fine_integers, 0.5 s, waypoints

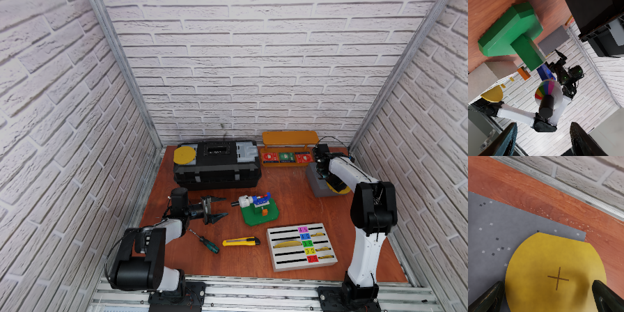R 452 -370 99, 19 -60 -78, -89 -43 12, 89. L 284 147 141, 29 -94 -18, 78 13 61, 54. Camera -91 82 894, 65 3 -76, 3 -100 -2
45159,-37003,9934,22370,-13374,6872,8880,28427,14741,14104,14606,10087,-4375,5381

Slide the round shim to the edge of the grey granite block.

45635,-36739,11406,22378,-13366,6835,8872,28454,14751,14119,14606,10087,-4374,5450
